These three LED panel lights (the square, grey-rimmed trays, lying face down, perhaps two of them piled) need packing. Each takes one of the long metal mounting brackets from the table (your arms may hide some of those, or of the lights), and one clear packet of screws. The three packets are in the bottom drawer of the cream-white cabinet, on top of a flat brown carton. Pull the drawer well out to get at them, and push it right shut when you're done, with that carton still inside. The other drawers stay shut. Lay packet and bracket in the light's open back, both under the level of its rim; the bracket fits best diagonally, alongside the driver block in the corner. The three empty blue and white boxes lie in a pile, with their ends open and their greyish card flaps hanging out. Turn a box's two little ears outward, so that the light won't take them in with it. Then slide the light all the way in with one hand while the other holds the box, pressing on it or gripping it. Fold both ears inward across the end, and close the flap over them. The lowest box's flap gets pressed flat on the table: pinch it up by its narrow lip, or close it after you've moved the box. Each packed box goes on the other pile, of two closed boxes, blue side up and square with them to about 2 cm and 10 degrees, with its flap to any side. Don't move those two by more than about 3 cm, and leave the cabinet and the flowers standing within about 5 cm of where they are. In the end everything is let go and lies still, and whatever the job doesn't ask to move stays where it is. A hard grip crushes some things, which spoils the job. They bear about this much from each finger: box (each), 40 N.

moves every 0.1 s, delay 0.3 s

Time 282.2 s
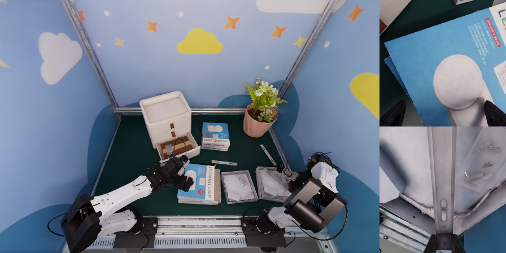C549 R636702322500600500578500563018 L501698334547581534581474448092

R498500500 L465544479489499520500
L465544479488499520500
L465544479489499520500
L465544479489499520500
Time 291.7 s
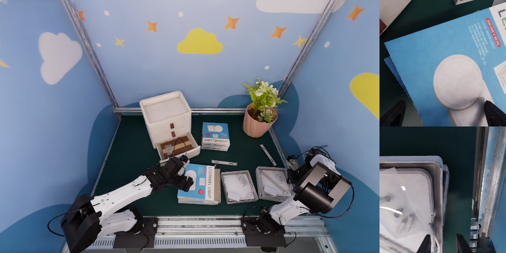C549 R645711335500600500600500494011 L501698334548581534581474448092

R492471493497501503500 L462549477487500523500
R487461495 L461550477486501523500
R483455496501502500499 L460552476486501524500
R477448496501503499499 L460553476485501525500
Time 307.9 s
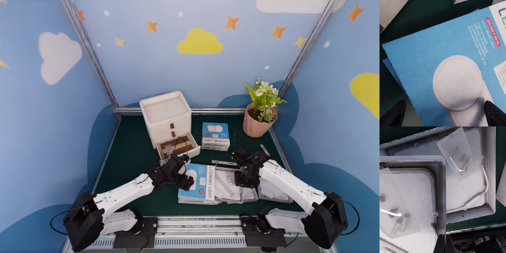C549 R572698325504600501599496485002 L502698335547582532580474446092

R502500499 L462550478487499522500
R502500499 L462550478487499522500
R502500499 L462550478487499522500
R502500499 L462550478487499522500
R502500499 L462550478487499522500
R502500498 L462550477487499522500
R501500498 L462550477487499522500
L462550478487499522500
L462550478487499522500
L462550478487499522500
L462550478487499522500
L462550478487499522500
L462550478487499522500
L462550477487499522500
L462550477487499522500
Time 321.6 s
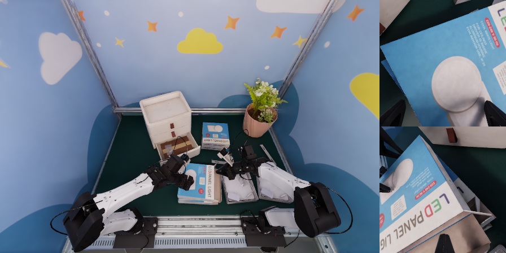C549 R541695340420559509546551573000 L502698335547582532581474447092

R503503459495506496500 L462550477487500522500
R504504461495506496500 L462550477487500522500
R505505462495507495500 L463550477487500522500
R503507464496506495500 L463550477487500522500
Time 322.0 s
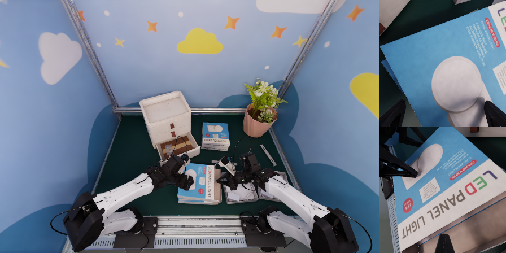C549 R540692326420559508544551574000 L502698335547582532581474447092

R502510469496506495500 L463550477488500522500
R502512477496507495500 L463550477488500522500
R503512490497508496500 L462550477487499522500
R503513495498508496500 L462550477487500522500
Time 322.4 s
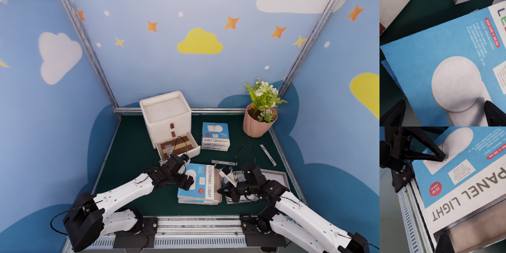C549 R539689312419558506542551575000 L502698335547582532581474447092

R502512496499508497500 L462550477488500522500
R500510493500506498500 L462550477487500522500
R500508495501506498500 L463550477487500522500
R500508499501506498500 L463550477488500522500
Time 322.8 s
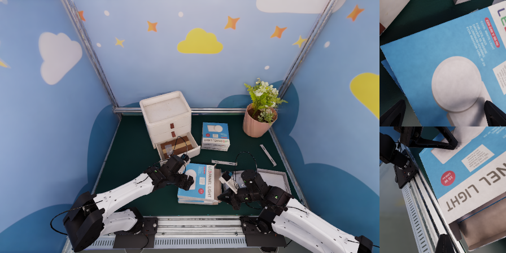C549 R539690307420560506545552573000 L502698335547582532581474447092

R500507500501506499500 L462550477487500522500
R500507500501506499500 L462550477487499522500
R500506499502505500500 L463550477487500522500
R500505502502505500500 L463550477488500522500
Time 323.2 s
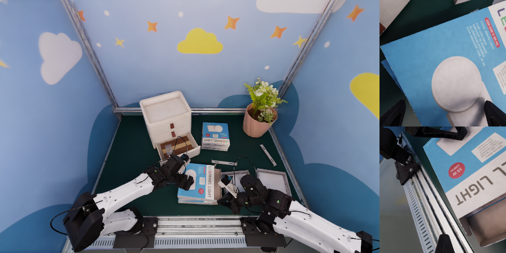C549 R538691303421561505545552573000 L502698335547582532581474447092

R501506505502506500500 L462550477488500522500
R501505506502506500500 L462550477487500522500
R500505506502505500500 L462550477487499522500
R500505506502504501500 L462550477487500522500
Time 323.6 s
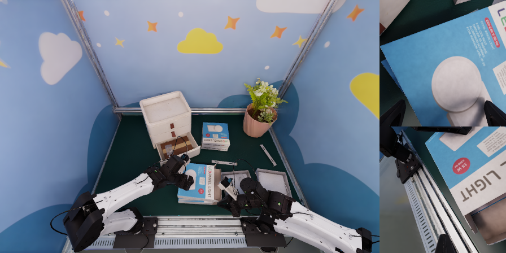C549 R538691301421562505546552572000 L502698335547582532581474447092

R500505506502504501500 L462550477487500522500
R500503505502503501500 L463550477487500522500
R499499504502503501500 L463550477487500522500
R498497503 L462550477487500522500
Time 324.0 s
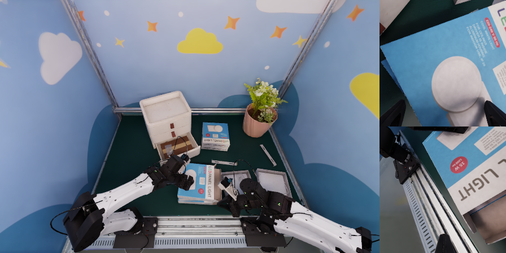C549 R538692301422562506547552571000 L502698335547582532581474447092

R499498501 L462550477488500522500
L462550477487500522500
L463550477487500522500
L462550477487500522500
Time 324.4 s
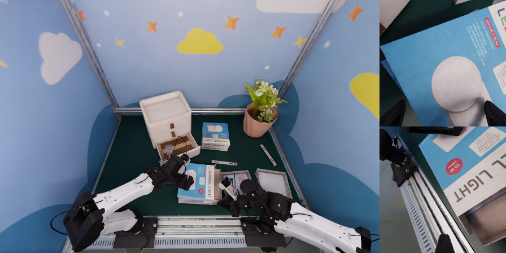C549 R538692303422561510549551571000 L502698335547582532581474447092

L462550477488500522500
R493508499501499502500 L463550477487500522500
R487517499501499503500 L462550477487499522500
R491520500500499501500 L462550477487500522500
R496515504499501499500 L462550477488500522500
R498502508501500501500 L462550477487500522500
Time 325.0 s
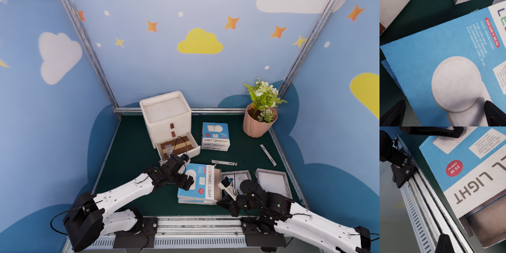C549 R536696302421561508547551572000 L502698335547582532581474447092

R500497510 L462550477487500522500
R502498513501498501500 L462550477487500522500
R501499513501496500500 L463550477487500522500
R504499513500496500500 L463550477487500522500
